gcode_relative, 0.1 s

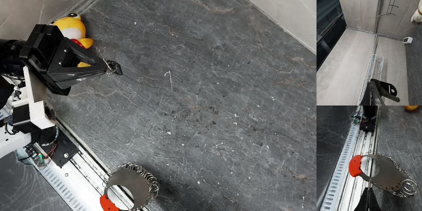R 51 -44 127, -12 76 -64, 99 14 -2, 1. L 192 174 392, 55 -82 16, -6 -24 -97, 2. Camera 145 -2 750, 19 18 -97, 70 -71 0

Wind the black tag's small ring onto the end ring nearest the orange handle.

T1 G91 G1 X1.5 Y8.1 Z11.6 A2.2 B0.1 C-1.7 S0.0
T2 G91 G1 X0.0 Y0.0 Z0.0 A0.0 B0.0 C0.0 S0.0
